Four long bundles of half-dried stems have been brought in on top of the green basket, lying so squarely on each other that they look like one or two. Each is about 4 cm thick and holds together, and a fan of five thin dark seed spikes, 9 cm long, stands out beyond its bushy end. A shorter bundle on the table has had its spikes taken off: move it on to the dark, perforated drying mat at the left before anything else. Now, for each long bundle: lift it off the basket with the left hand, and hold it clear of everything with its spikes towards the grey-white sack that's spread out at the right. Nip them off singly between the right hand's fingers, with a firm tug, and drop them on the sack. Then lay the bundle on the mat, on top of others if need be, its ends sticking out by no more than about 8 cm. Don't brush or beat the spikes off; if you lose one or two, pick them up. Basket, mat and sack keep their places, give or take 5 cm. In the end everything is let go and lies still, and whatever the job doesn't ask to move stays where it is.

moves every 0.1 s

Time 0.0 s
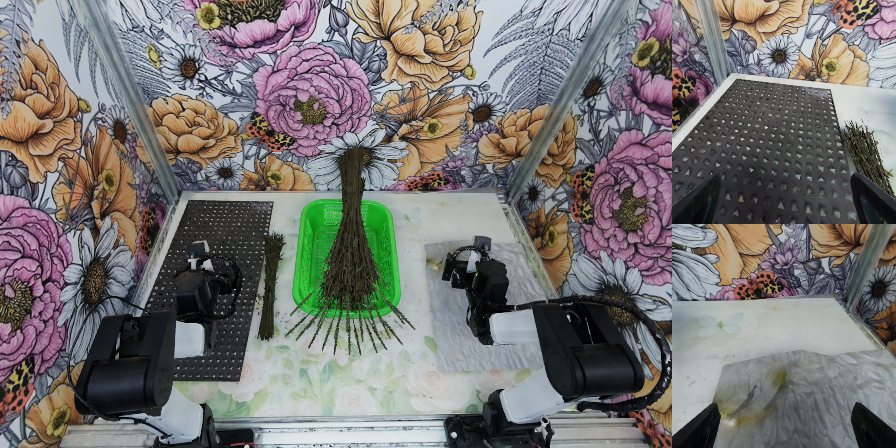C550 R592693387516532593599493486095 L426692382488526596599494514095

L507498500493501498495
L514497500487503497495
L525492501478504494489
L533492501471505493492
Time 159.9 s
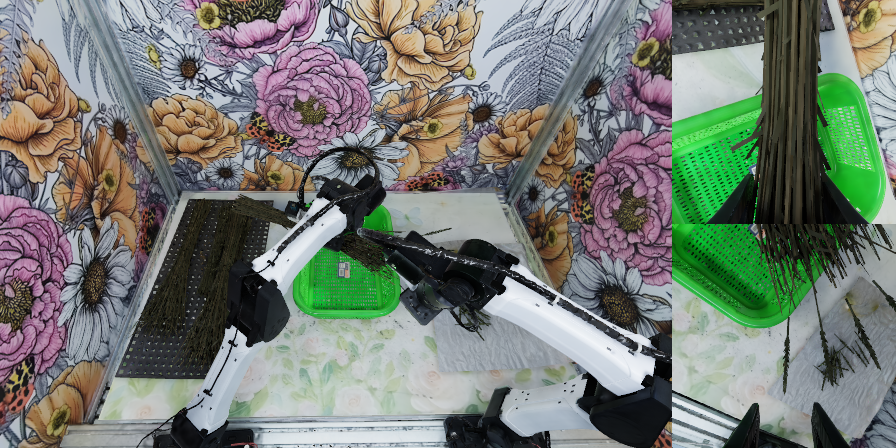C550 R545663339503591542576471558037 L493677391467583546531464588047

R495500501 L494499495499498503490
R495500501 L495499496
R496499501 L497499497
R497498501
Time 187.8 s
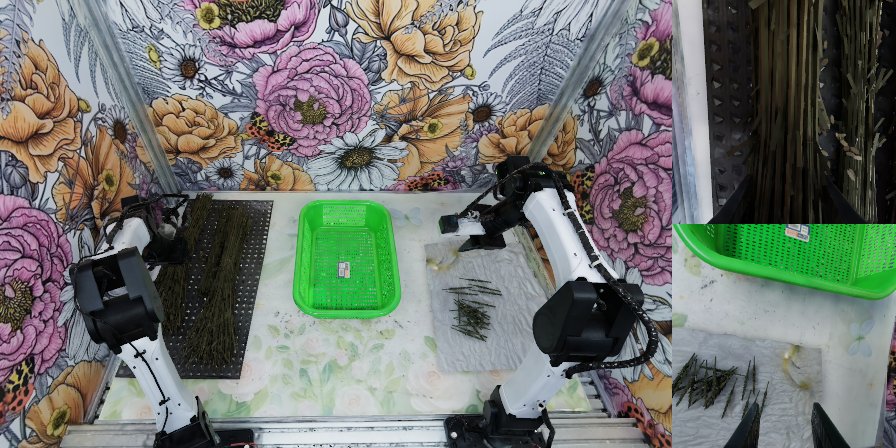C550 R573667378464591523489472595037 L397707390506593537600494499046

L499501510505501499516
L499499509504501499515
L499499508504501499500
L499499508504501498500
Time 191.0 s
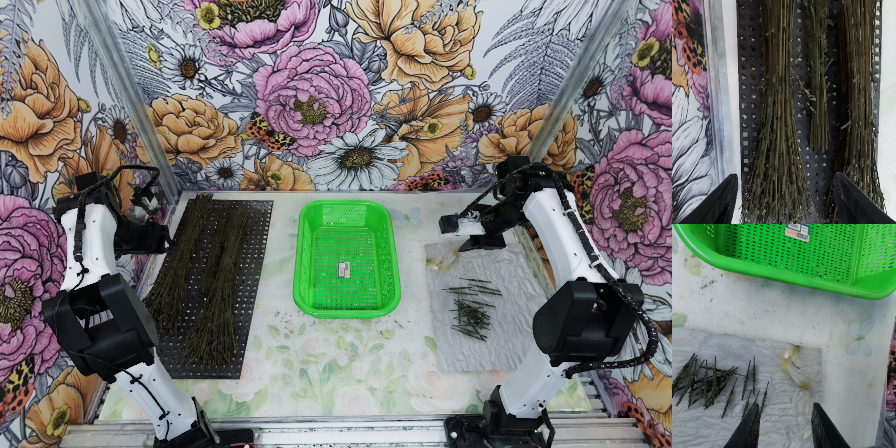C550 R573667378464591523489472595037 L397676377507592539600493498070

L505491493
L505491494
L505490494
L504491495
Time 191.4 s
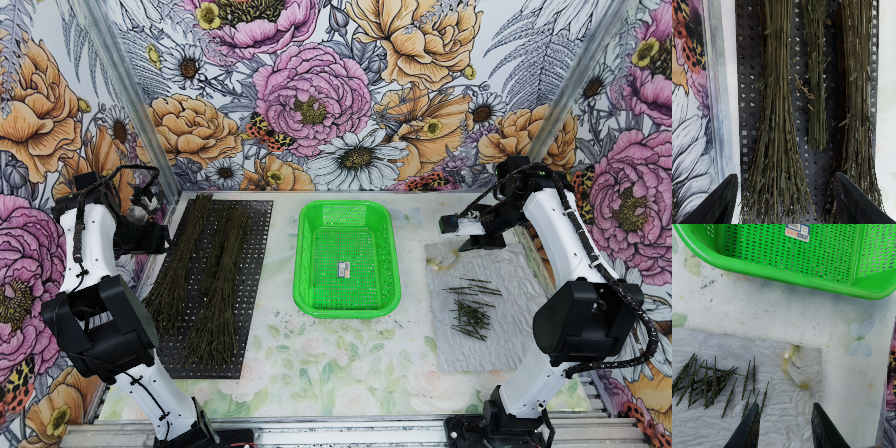C550 R573667378464591523489472595037 L397675377507592539600493498070

L503495496
L502500497
L501504499
L500504500
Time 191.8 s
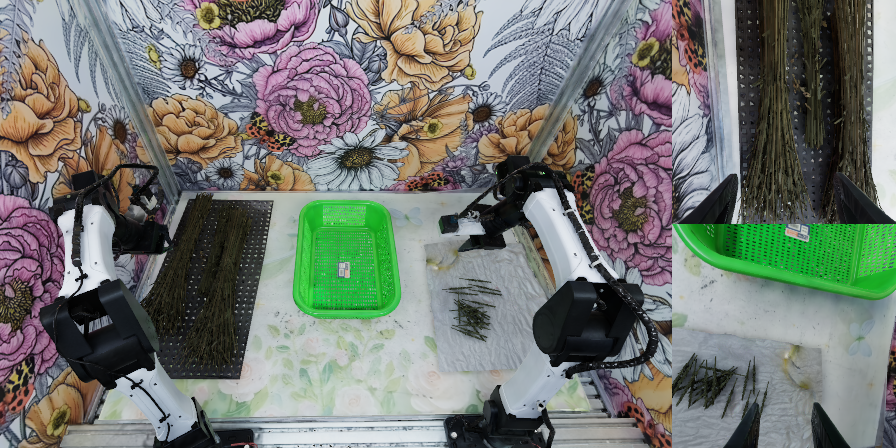C550 R573667378464591523489472595037 L398673376507591541600493498070

L500503500
L500503501
L500502501
hold
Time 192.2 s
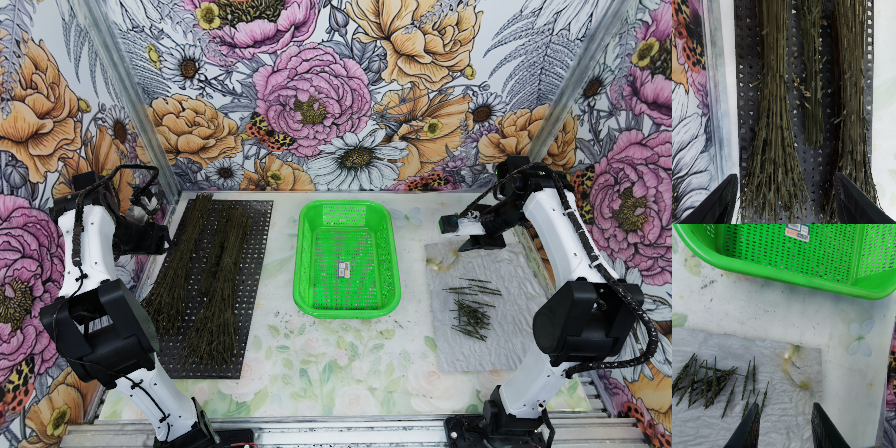C550 R573667378464591523489472595037 L398674375507591540600493498070

hold
hold
hold
hold
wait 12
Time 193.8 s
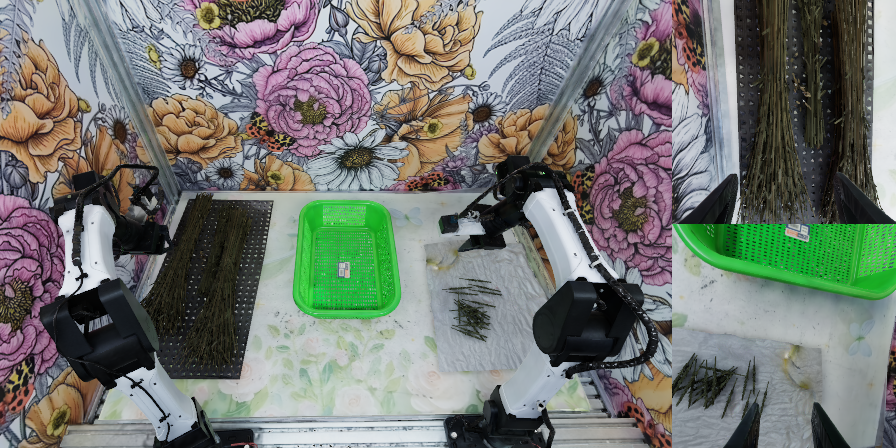C550 R573667378464591523489472595037 L398674376507591540600493498070

hold
hold
hold
hold
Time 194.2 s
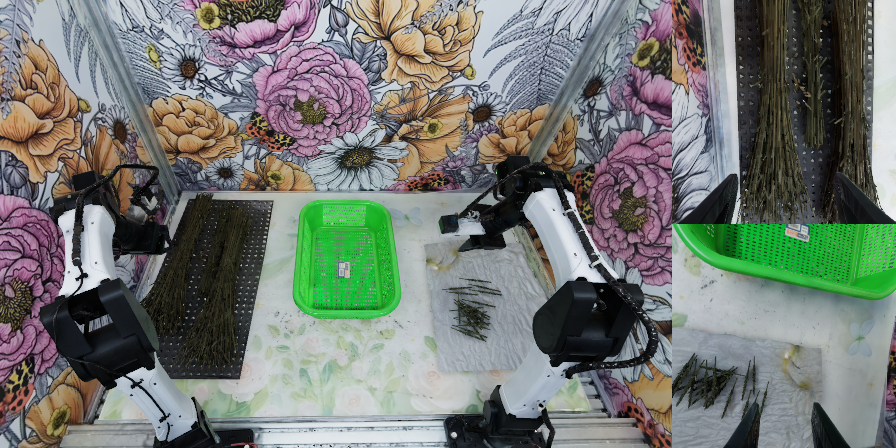C550 R573667378464591523489472595037 L398674376507591540600493498070

done
